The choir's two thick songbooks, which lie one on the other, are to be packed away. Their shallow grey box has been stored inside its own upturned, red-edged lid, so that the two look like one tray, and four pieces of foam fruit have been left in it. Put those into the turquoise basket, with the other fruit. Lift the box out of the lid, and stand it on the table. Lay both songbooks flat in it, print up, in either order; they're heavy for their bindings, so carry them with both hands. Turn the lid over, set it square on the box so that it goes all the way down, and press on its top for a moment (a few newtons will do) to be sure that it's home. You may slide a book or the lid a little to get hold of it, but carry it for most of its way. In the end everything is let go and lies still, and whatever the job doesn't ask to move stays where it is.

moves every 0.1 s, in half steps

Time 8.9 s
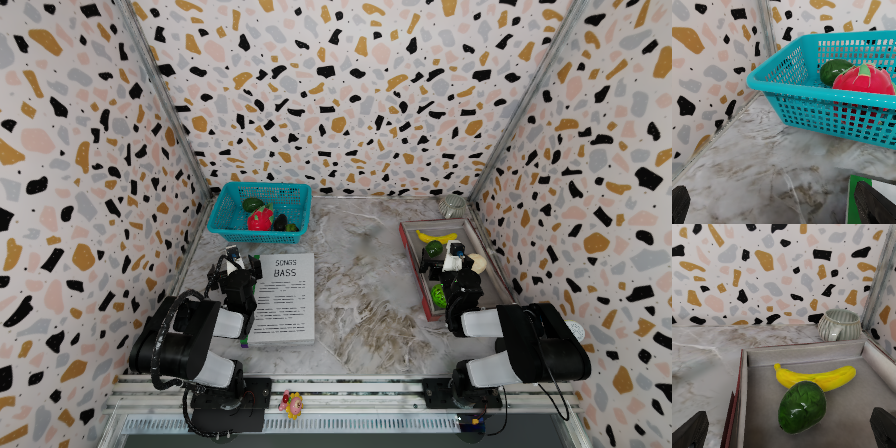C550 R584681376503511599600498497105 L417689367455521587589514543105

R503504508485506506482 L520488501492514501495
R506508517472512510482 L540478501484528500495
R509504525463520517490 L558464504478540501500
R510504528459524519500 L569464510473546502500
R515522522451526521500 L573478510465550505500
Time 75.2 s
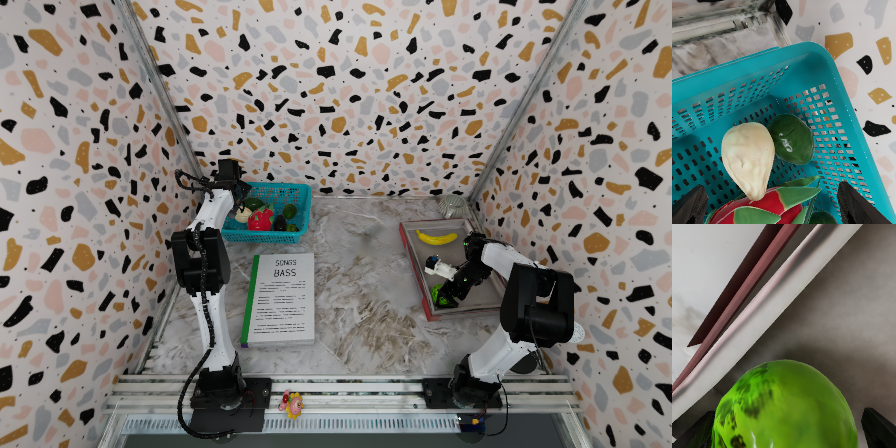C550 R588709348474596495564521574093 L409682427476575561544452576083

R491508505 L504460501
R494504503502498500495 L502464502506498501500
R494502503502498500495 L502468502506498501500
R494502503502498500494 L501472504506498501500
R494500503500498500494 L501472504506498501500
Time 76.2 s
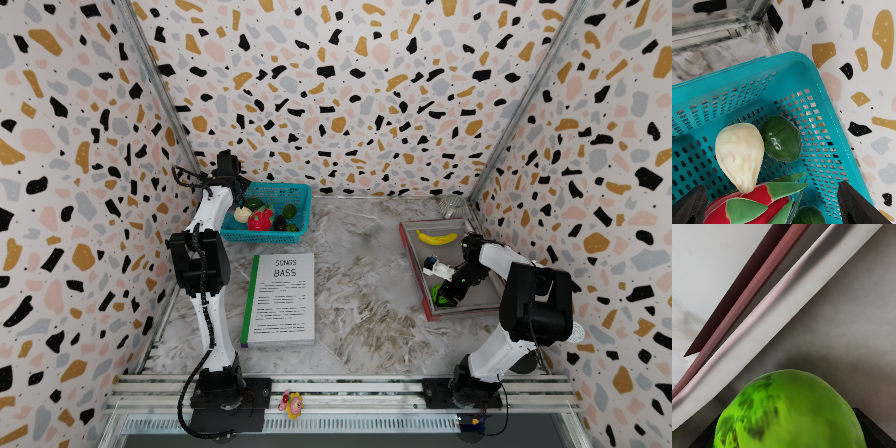C550 R587710348474596495563521575075 L409676427475573563543450575083

R500498502502500500494 L498506502
R500498502502500500494 L498506502
R500498502502500500494 L500506502
R500498502500500500494 L500506502
R500498502500500500494 L500506502
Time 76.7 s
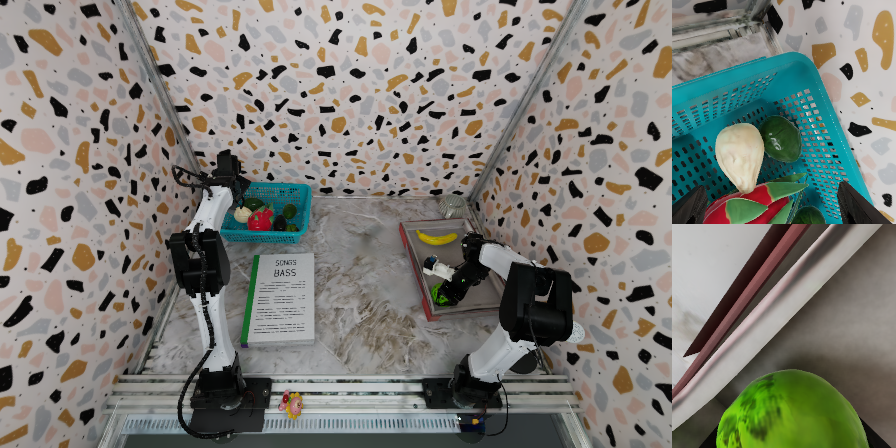C550 R587710348474596495563521575066 L409676427475573563543450575083

R500498502500500500494 L500506500
R500498502500500500494 L500506500
R500498502500500500495 L500506500
R500498502500500500495 L500506500
R500498502500500500507 L500506500
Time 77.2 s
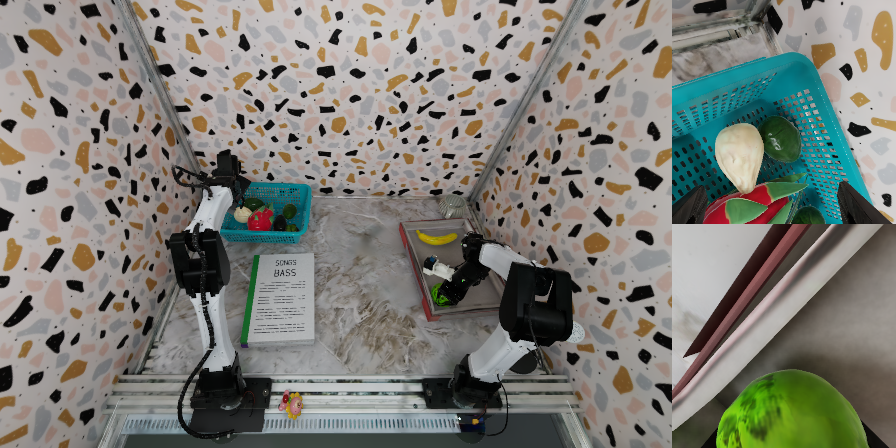C550 R587710348474596495563521575065 L409676427475573563543450575083

L500506500
L500506500
L500506500
L500506500
L500506500
L500506500
L500504500
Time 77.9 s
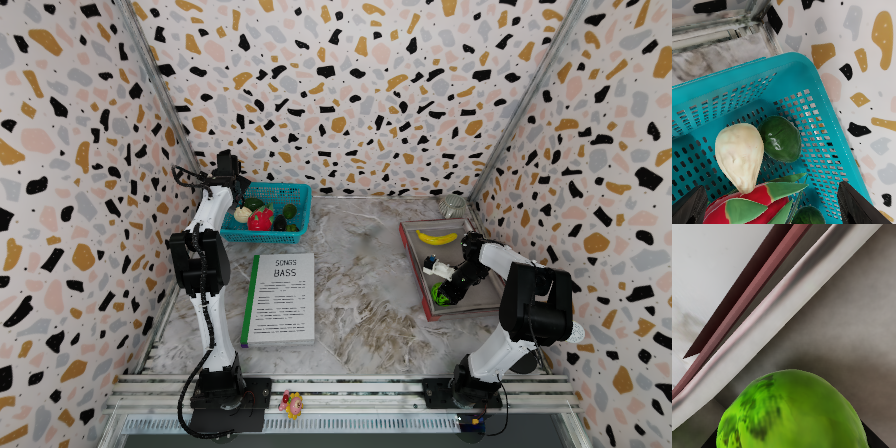C550 R587710348474597496563520575065 L409676427475573563543450575083

L500506500
L500506500
L500506500
L500504500
L500504500
R502476498505500507500 L526502485499506492519
R502450500510500514500 L552500471498512484519
R502428502515498520500 L578494458497518475511
R502434502516498518500 L571470469503518478500
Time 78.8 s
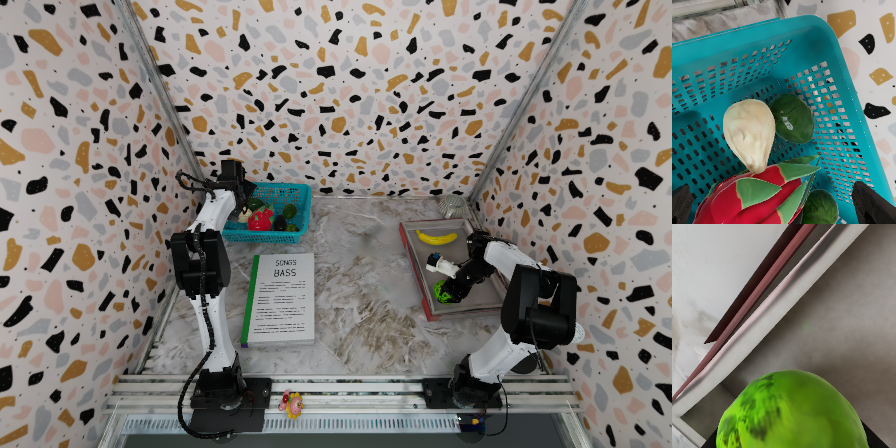C550 R588705349470595498563521575065 L415681423482578560543451576102

R490434503519496521500 L575452468507518477500
R478434501519496525500 L578456460506520475500
R473426506520496529500 L588468450502522470500
R479436509519498523500 L572472463501518476500
R466446513515498526500 L576472464502520474500
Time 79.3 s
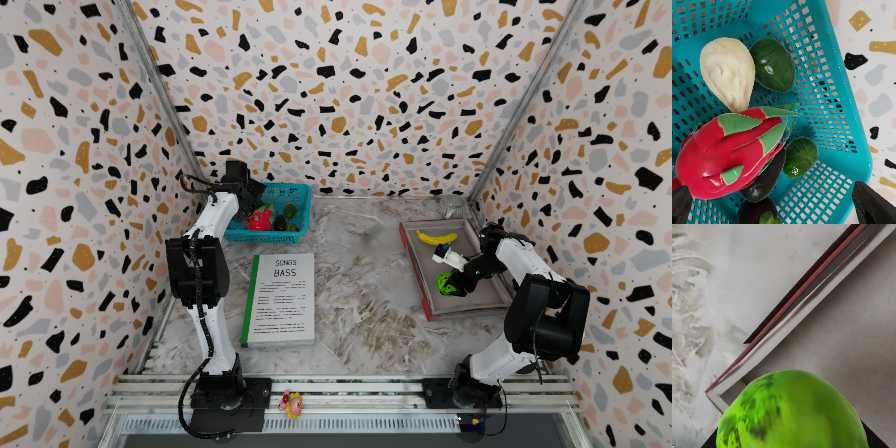C550 R585695350459591506560522577065 L427676417498578562544444571102

R451456516510498530500 L580474459502520472500
R440456522511498536500 L590476446498522469500
R453464520510498530500 L574472460502518474500
R440472522506498531500 L576466462504520474500
R432476527506500533500 L577472456502520472500
